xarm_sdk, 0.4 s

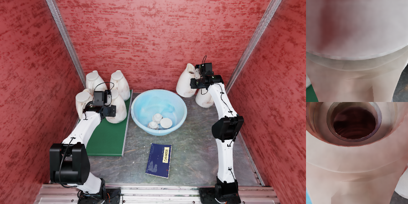R 602 -237 246, 70 9 -71, 11 -99 -2, 24. L 423 295 181, 65 -2 -76, -5 -100 -1, 24. Camera -125 66 867, 67 -3 -74, -2 -100 3
right.set_servo_cartesian([601.6, -237.3, 245.6, -178.3, -45.0, 5.0])
right.set_gripper_position(228)
left.set_servo_cartesian([423.0, 295.5, 180.9, -179.4, -40.6, -3.0])
left.set_gripper_position(224)

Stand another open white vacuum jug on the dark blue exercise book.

right.set_servo_cartesian([603.6, -240.4, 302.5, -177.9, -53.5, 4.1])
right.set_gripper_position(0)
left.set_servo_cartesian([428.3, 297.9, 177.7, -179.5, -42.2, -2.4])
left.set_gripper_position(0)
